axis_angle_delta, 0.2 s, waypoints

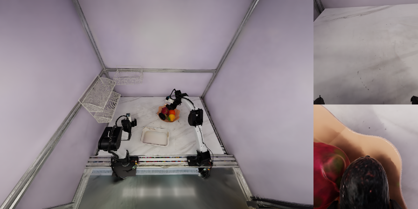R 521 -105 66, 14 46 -87, 87 -48 -12, 53. L 366 327 60, 90 13 -42, 10 -99 -8, 93. Camera -130 68 890, 64 -2 -77, -1 -100 2

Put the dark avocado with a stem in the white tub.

right position: 0.2 -0.1 -0.2; rotation: -0.71 -0.09 -0.70 1.0; gripper: 5.3
left position: 0.0 0.0 0.0
